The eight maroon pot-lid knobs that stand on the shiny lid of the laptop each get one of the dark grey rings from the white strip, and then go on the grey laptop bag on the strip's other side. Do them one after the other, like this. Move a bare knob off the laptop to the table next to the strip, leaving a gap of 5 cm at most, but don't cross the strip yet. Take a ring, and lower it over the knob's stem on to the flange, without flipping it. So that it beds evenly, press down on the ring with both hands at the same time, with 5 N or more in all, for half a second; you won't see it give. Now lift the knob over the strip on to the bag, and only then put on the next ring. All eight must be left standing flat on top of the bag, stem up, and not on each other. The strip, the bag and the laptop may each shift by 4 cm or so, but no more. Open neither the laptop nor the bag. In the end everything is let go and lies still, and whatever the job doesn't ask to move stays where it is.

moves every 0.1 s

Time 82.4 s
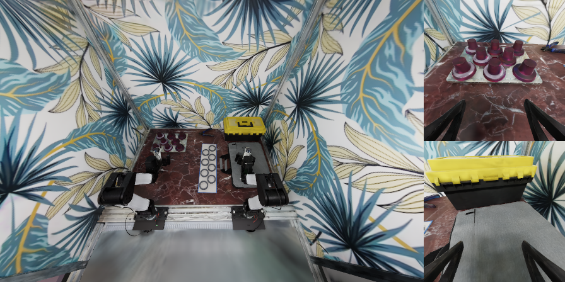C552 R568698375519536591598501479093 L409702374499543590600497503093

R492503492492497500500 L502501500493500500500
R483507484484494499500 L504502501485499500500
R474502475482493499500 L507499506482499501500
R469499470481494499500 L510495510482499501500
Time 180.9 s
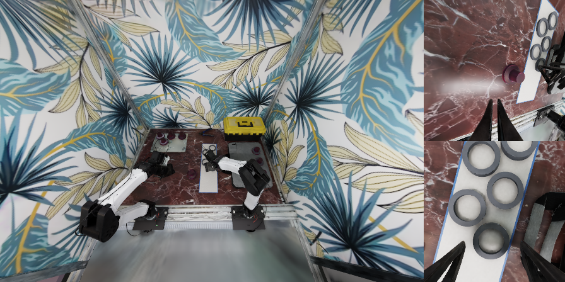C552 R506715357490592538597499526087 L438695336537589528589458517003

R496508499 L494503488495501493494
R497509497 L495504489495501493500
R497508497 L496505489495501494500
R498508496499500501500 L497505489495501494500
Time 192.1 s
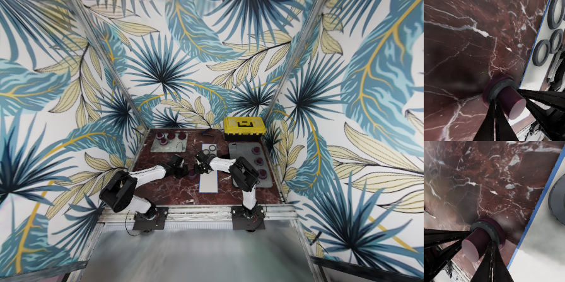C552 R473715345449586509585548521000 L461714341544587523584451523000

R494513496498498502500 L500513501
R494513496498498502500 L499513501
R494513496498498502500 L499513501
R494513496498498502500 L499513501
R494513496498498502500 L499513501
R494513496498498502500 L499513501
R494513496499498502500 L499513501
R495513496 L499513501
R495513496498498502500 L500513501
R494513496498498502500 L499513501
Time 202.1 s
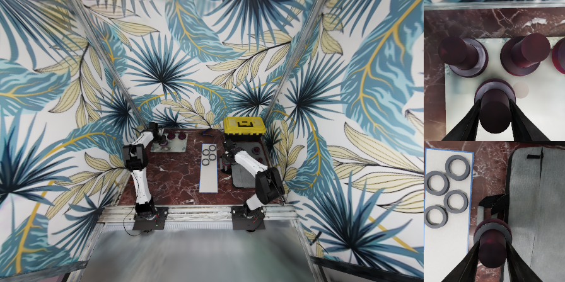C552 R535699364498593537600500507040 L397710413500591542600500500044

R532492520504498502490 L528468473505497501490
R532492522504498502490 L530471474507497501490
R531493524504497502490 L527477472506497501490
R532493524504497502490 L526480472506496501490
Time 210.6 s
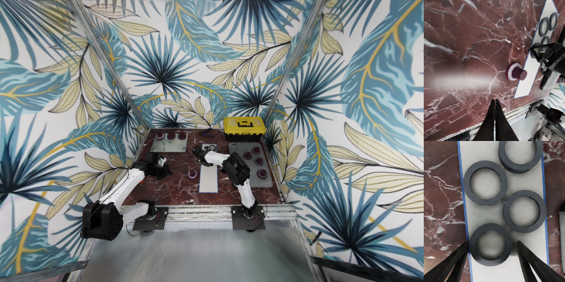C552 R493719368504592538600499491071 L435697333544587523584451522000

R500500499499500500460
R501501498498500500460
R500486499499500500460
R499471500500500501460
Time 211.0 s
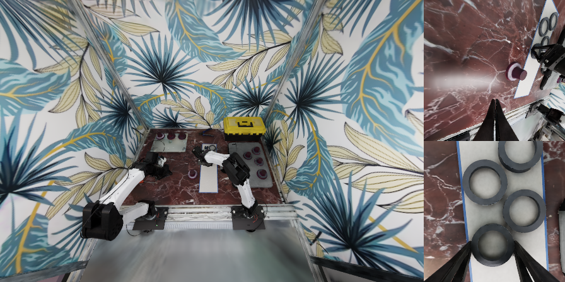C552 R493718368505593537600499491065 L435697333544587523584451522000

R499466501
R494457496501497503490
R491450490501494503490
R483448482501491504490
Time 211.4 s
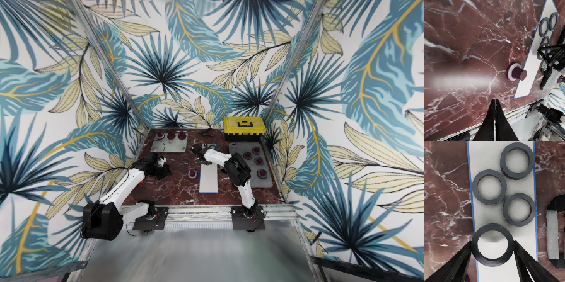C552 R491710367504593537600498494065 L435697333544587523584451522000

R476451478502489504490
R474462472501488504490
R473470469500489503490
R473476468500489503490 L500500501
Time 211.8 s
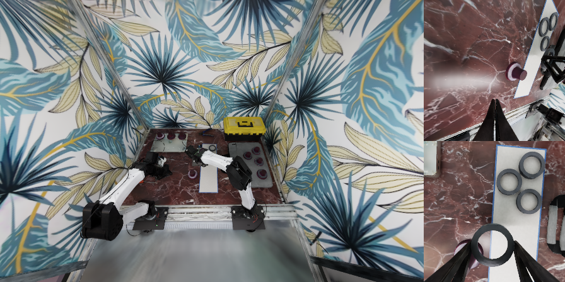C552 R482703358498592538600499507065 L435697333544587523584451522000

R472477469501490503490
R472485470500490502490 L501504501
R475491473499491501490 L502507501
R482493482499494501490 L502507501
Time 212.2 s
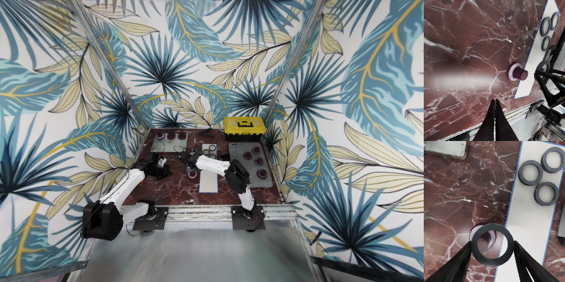C552 R473701348494592538598499519065 L435698333544587523584451523000

R485496485499494501490 L503506502
R487498486499495501490 L504504504
R486498485499494501490 L504504504
R487497488499495502490 L504504503
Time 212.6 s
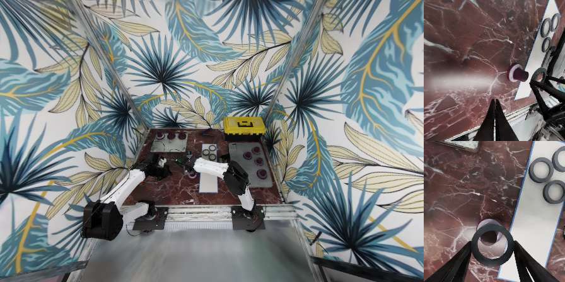C552 R469701343492592537597499525065 L435699334545586524583450524000

R492501494499497501490 L504504502
R496504499 L504503502
R497506500 L504503502
R497507500 L504503502
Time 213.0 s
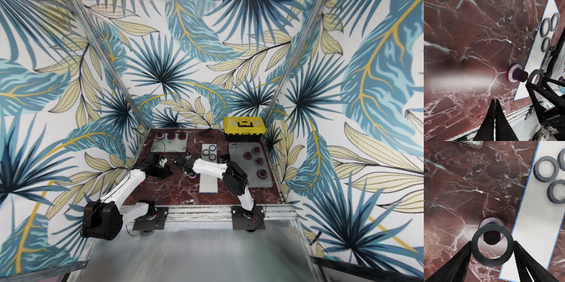C552 R468702343491592537596499527065 L436699334545586524583450524000

R499509500 L503503502
R500510499 L502503502
R501509500 L502503501
R501508501499501501490 L502503501
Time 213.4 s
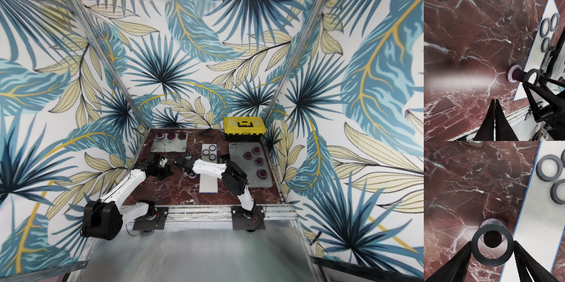C552 R467704343491592537596499527065 L437699334545586524583450524000

R501506501 L502503501
R502505501 L501503500
R502504501
R503503500
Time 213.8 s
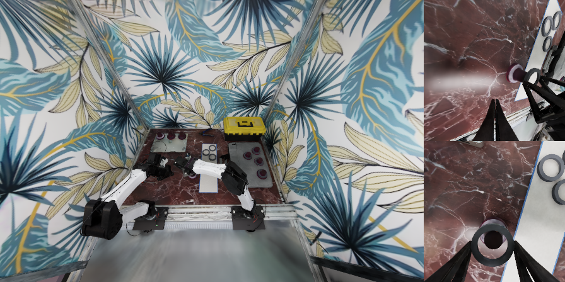C552 R467704343490592538596499527065 L437700334544587523584451523000

R503503500
R503503500
R502502500
hold
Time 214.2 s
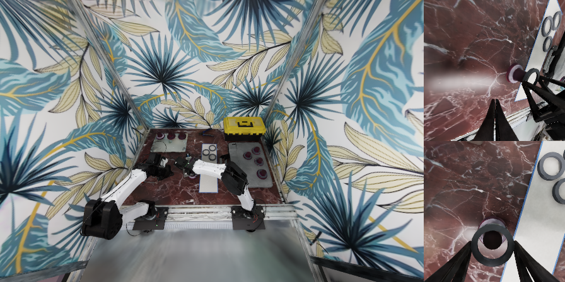C552 R468705343491592537596499527065 L437700334544587523584451523000

hold
hold
hold
hold
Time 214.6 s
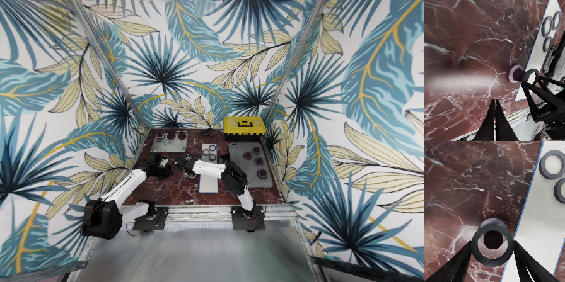C552 R467705342490593537596499527065 L437700334544587523584451523000

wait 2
R501504499499501499490
R502510498498500498490 L500501500
R501515499497500497490 L500502501
R501521499497500496490 L501502501
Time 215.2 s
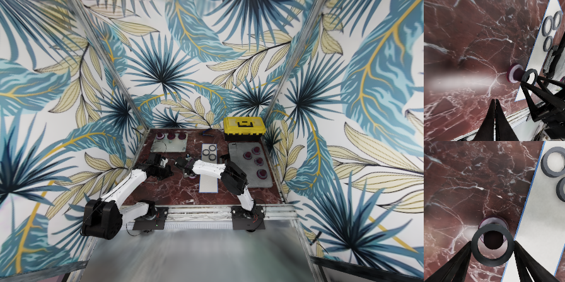C552 R468707342491593535596499527065 L437700334544587523584451523000

R499525501499500498490 L501502501
R497525503501500501490 L501502501
R498522503 L501502501
R498520503 L501503502
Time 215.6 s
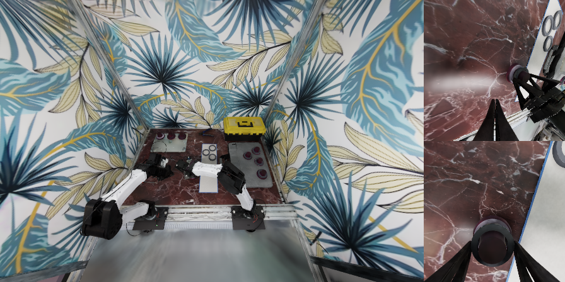C552 R468714342492593535596498527065 L437700334544587523584451523000

R498517503501500501504 L501503502
R499514502 L501503502
R501508501500500499514 L501502502
R502503500499500498510 L501502502
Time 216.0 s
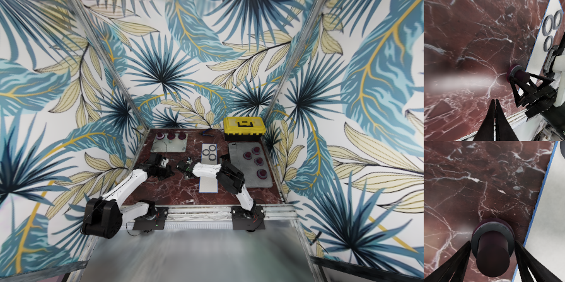C552 R468717342491593536596500527072 L438701334544587523584451523000

R502487500500500499512 L500503502
R500472500500500500505 L500503501
R498464501 L500502501
R494453502501500504500 L500502501
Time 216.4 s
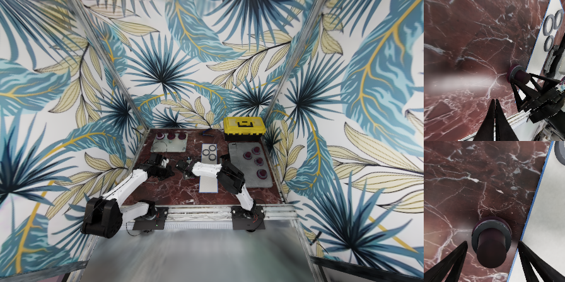C552 R468713342492593535596498527080 L438702334544587523584451523000

R493449500501500505500 L500502502
R496457499497498511482 L500503502
R497467498493497516482 L501503501
R504478500490496519463 L501502502
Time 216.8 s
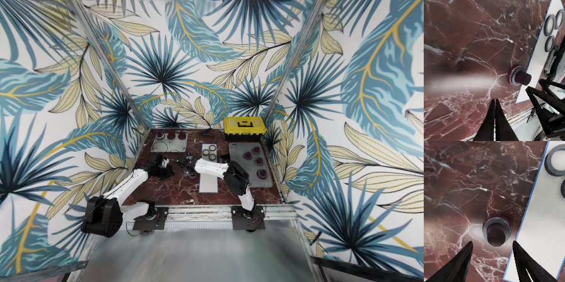C552 R467703342482593531596509526056 L438702334544587523584451523000

R508485503490495520472 L500501502
R509490503490494521460 L506502505501499500500
R507490503491493522473 L511503508
R504490503492492523478 L522502514503498499500
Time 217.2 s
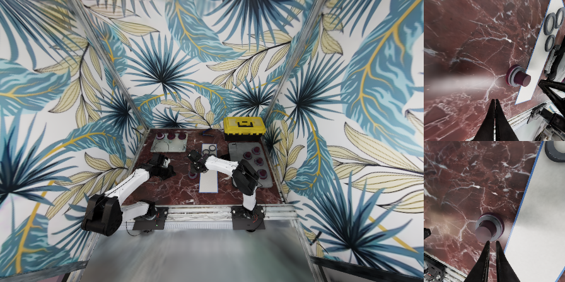C552 R475704344468593519593528523004 L441703335544587523584451522000

R502490504493492524491 L529500519504497499500
R499495502493493523500 L535499521505497498500
R496499500494493523500 L536499523505496498500
R491509496496495515500 L534499524505496498500
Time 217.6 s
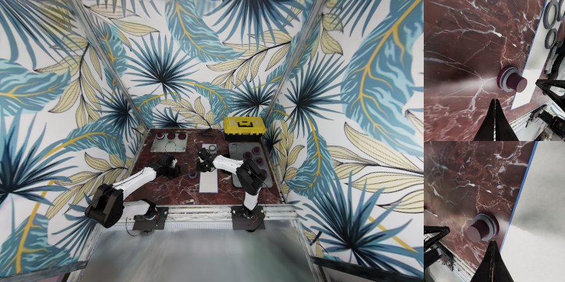C552 R480708344453588509587545519000 L452707337545587521585451521000

R487516494498496507500 L532499524505496498500
R478506500502497505500 L528499521504496498500
R473502503503498504500 L526500519504497498500
R474499502503498504500 L521498517504497498500
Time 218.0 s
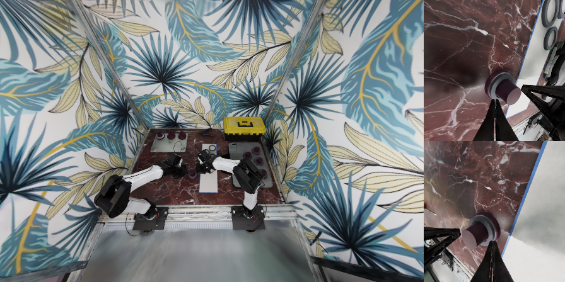C552 R477712343450586507585548520000 L460710340545587522585451522000

R476495503503499504500 L518497516504498498500
R483498503503499503500 L511502511503498499500
R489502501502499501500 L506506507502498500500
R492504500 L502507504
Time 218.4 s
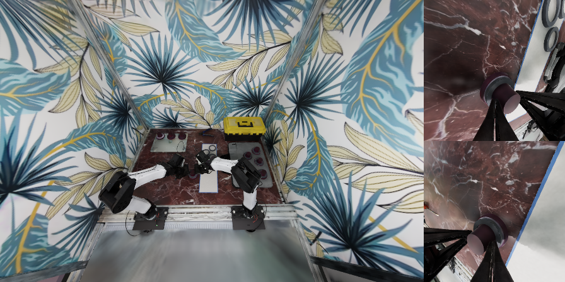C552 R474713343449585508585549520000 L463712341544587523584451522000

R494507499 L501508503
R494509498 L501508503
R495510498501499500500 L502507503
R495511498 L502506504
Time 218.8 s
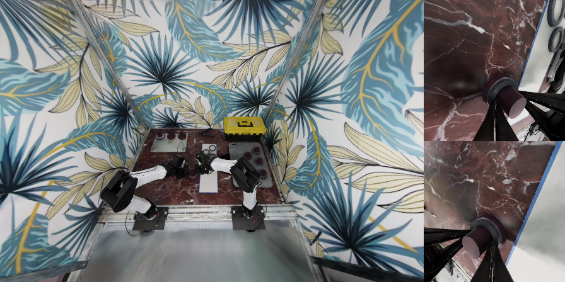C552 R474715343449586508585549519000 L462714341544587523584451523000

R494511498 L502509503501500499500
R494511498 L502510503
R495512499500497501500 L501511502
R496514499500497501500 L501513501500500500500
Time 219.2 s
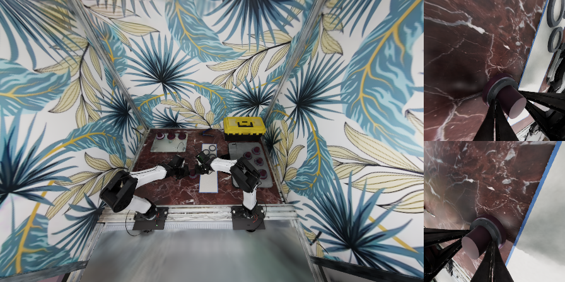C552 R474715343449586508585549519000 L462714341544587524584451523000

R496514499500497501500 L501513502
R496513499500497501500 L501513502
R496513499501497500500 L501513502
R496513499501497500500 L501513502
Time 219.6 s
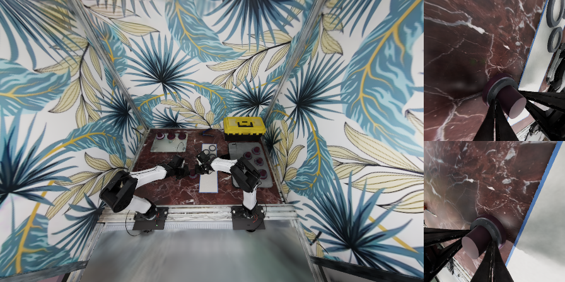C552 R474715343448585507584550519000 L462714341544586524584451523000

R496513499501497500500 L501513502
R496514499501497500500 L501513502
R496514499501497500500 L501513502
R496513499501497500500 L501513502
R496513499501497499500 L501513502
R496513499501497499500 L501513502
R496513499501497499500 L501513502
R496513499501497499500 L501513502
R496513499501497499500 L501513502
R496513499501497499500 L501513502
R496513499501497499500 L501513502
R501493503501497500500 L497495499499501500500
R507473507501497501500 L493476497500501499500
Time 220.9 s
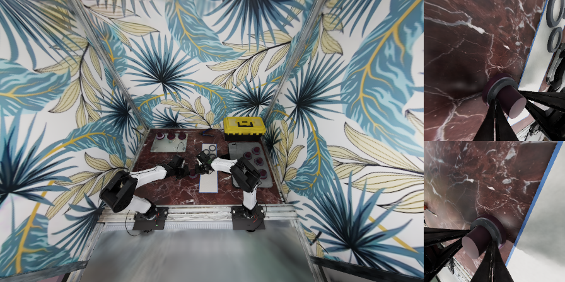C552 R475715343448585507584550519000 L462714341544587524584451523000

R510460509502498500500 L488470495
R511449510503499500500 L486464495
R506451509509500495514 L481462497501503499500
R504462505513501488512 L476463496500503499500
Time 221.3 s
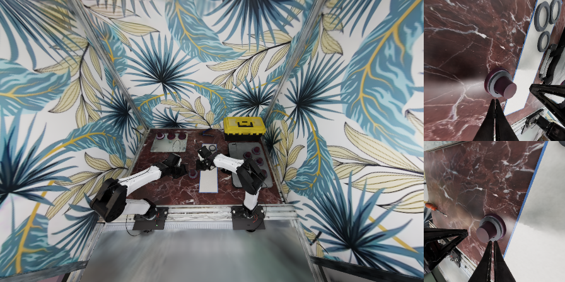C552 R477703347449586510585548519007 L458705340544586525584450523000

R502485502513502481537 L472466501500504499500
R498500497512501478528 L470468507501504499500
R494503498512502478540 L470479514499505500500
R494507501512504478527 L471488519498505500500
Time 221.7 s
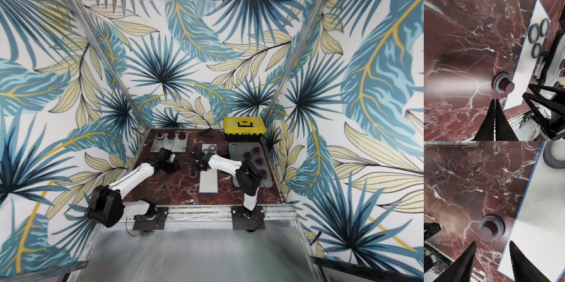C552 R475702345465592520592530524059 L447697344544586526583450524000

R494506501513504479529 L472493523498505500500
R493503502514504480517 L473495526499505500500
R491505502514504481509 L476492531505504504500
R489507502514504482500 L480489536510504507500
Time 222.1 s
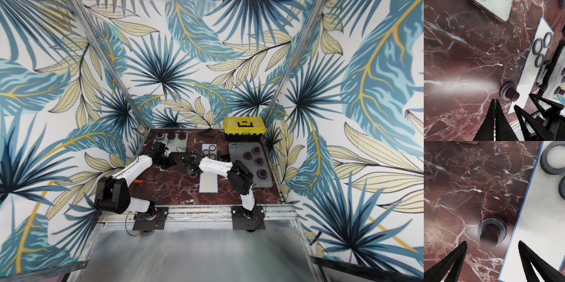C552 R470705344482593531596510525082 L438697353542587525585453524000

R493515501510503487500 L486490540512504509500
R497520500506502492500 L486491547512503510500
R500519501504501496500 L490492553513503511500
R499517502503501498500 L493492555513502511500
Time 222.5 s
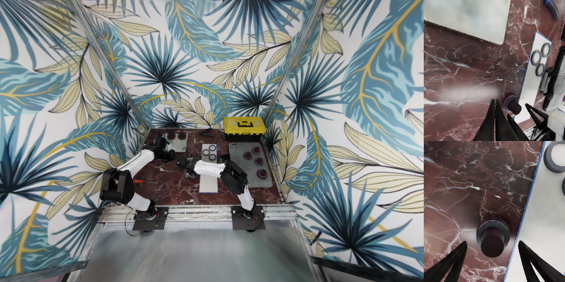C552 R469710343489593535597502525082 L436697365535588531589458517000

R499514501503500498500 L494491553513502511500
R499510501503500498500 L495491552513502510500
R499507500502499498482 L497491551513502510500
R499505499502498498482 L498492550513503511500
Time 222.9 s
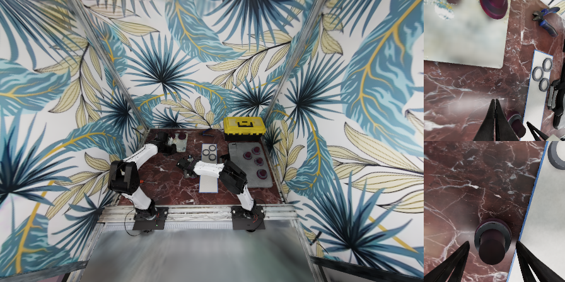C552 R468712343489593535597502524069 L435696380527588539593465513000

R499505499502498498491 L498492550512502511500
R499505499501498497500 L497492550512502511500
R499504499501498497500 L497492550512502511500
R499503499501498497500 L496492550513502511500
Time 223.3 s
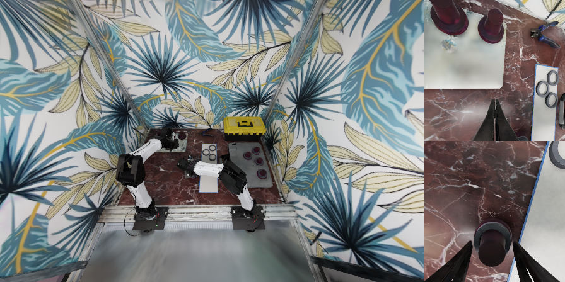C552 R468713343489593535597502524064 L435696393520586546596474509000

R499502499502498498500 L497492549513502511500
R499501500502498498500 L497492550513502511500
L497491550512502511500
L497491551512502511500
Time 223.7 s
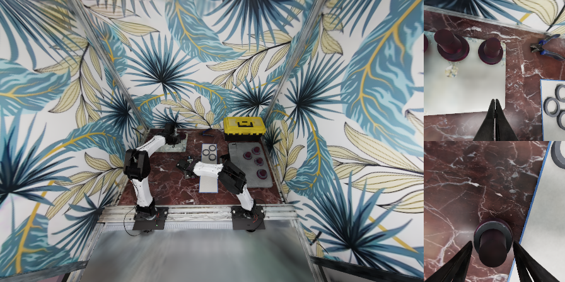C552 R468714343490593536597500526064 L434696407513583554598482505000

L497492550512502511518
R499498501 L497492549512502512518
R499498501 L497493548512502512531
R498498500 L497492547512502511518
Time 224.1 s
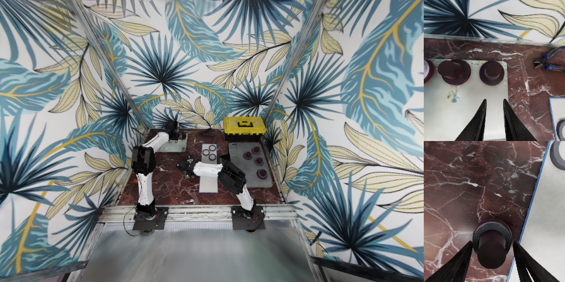C552 R469714343491593537596499526064 L434696421506579561600491502029

R498498500 L497492534510501509509
R498498500 L497494531509501508519
L498494529508501507519
L499494532508501506510
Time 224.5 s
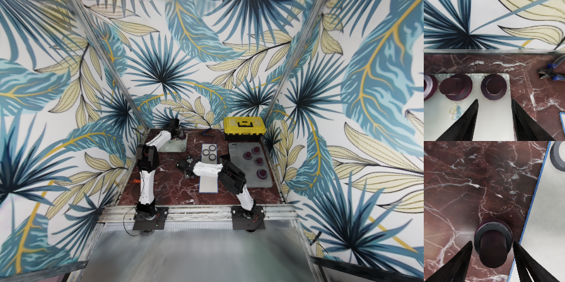C552 R468713343490592537596500526064 L434696429502575566600497500052

L499496526507501505500
L498500518505501504518
L497503512503500503518
L497503511503500502510
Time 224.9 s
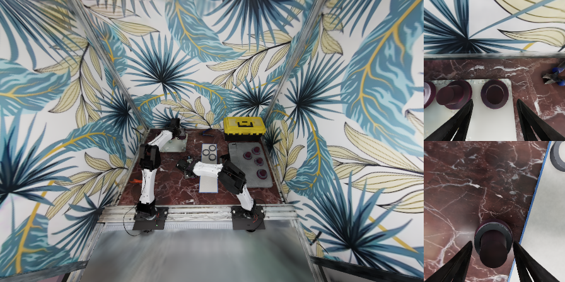C552 R468713343490592537596500526064 L434699433500574567600500500069

L497503510
L496503510502500501500
L495504510
L495506509
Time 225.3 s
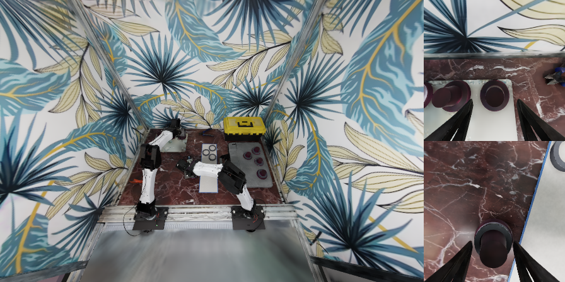C552 R468713343490592537596500526064 L434701433500575566600500500069

L496503509
L497499509
L497497509
L497496509
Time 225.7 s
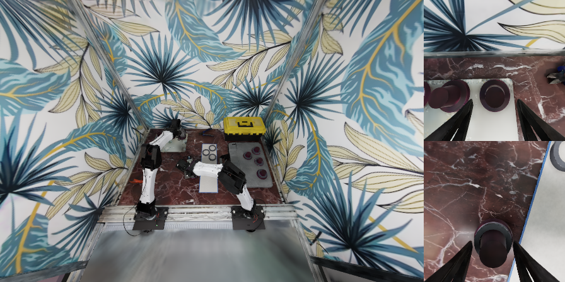C552 R468713343490592537596500526064 L434702433500575566600500500069

L498496508
L498497507
L498497505
L498498503
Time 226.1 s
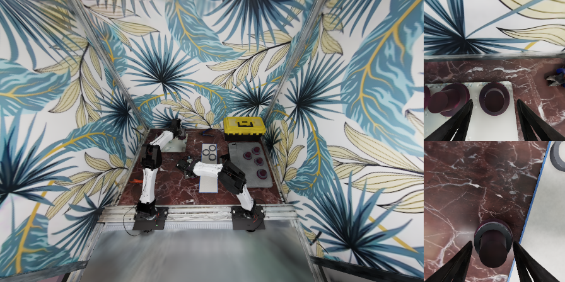C552 R468713343490592537596500526064 L434701435500574568600501499069

L498499502
L497500501
L497500500
L498500500
hold
